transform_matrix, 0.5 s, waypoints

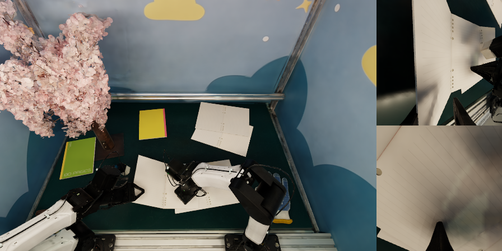R 193 -64 18, 10 8 -99, 69 -72 1, 0. L 176 134 82, 36 -56 -75, -2 -81 59, 39. Camera -130 -63 885, 63 -1 -78, 0 -100 1
right matrix: 0.714 0.694 0.097 0.193 0.689 -0.720 0.081 -0.064 0.126 0.009 -0.992 0.018; gripper: 0.000
left matrix: 0.932 -0.018 0.361 0.176 0.199 -0.807 -0.555 0.134 0.301 0.590 -0.749 0.082; gripper: 0.039

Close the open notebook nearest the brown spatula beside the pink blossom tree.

right matrix: 0.714 0.694 0.092 0.190 0.689 -0.720 0.086 -0.066 0.127 0.002 -0.992 0.013
left matrix: 0.755 0.003 0.655 0.185 0.371 -0.826 -0.424 0.110 0.540 0.564 -0.625 0.112; gripper: 0.029
